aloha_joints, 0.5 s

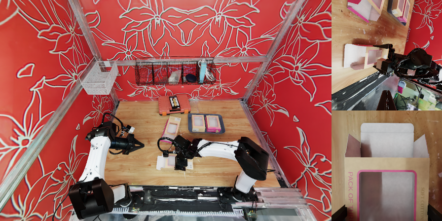R joints 56 99 58 -29 -10 -27, 184 15 39, 4 40 -92, 100 -10 0, 90. L joints 10 71 62 -81 56 -2, 207 198 219, 14 -82 -55, 12 -54 83, 0. Camera -135 55 868, 67 1 -74, -3 -100 -4
[0.170, 1.244, 1.085, -1.412, 0.975, -0.030, 0.00, 0.973, 1.719, 1.005, -0.510, -0.175, -0.475, 0.97]

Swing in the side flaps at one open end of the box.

[0.111, 1.218, 1.043, -1.309, 0.979, -0.135, 0.00, 0.964, 1.670, 1.087, -0.640, -0.188, -0.486, 0.93]
